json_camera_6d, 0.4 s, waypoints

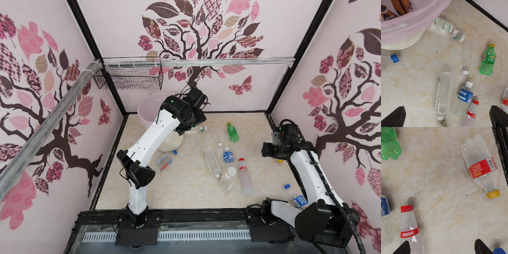R 407 131 787, 7 24 97, 98 16 -11, 65. L 4 -13 737, 14 19 97, 86 -52 -2, 88. Camera 868, -1 -66 -75
{"right": {"position": [0.407, 0.131, 0.787], "rotation": [0.176, -0.959, 0.221, 0.982, 0.155, -0.110], "gripper": 0.065}, "left": {"position": [0.004, -0.013, 0.737], "rotation": [-0.498, -0.836, 0.232, 0.856, -0.516, -0.020], "gripper": 0.088}}

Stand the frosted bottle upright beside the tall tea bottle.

{"right": {"position": [0.413, 0.121, 0.788], "rotation": [0.156, -0.974, 0.166, 0.983, 0.136, -0.126], "gripper": 0.066}, "left": {"position": [0.035, 0.014, 0.753], "rotation": [-0.452, -0.867, 0.210, 0.887, -0.462, 0.001], "gripper": 0.089}}
